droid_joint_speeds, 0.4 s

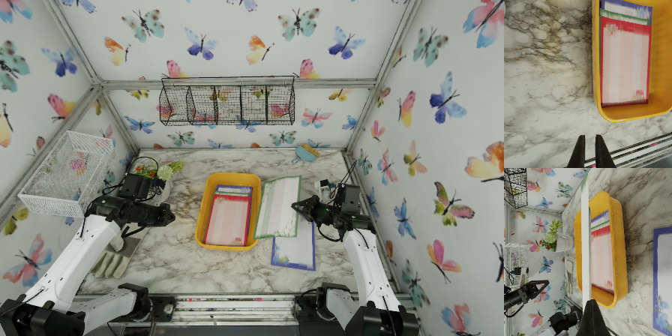R joints -8 60 46 -36 -51 34, 268 -209 223, 51 72 -47, -8 -50 -86, 1. L joints -12 67 63 -63 14 -13, 238 215 203, 34 -31 -89, -9 -95 29, 12. Camera -120 -65 901, 63 0 -77, -1 -100 -1

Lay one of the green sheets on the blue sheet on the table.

[-0.36, 0.15, -0.15, -0.18, -0.14, -0.59, 1.00, -0.41, 0.27, 0.10, 0.17, -0.29, -0.31, 0.87]
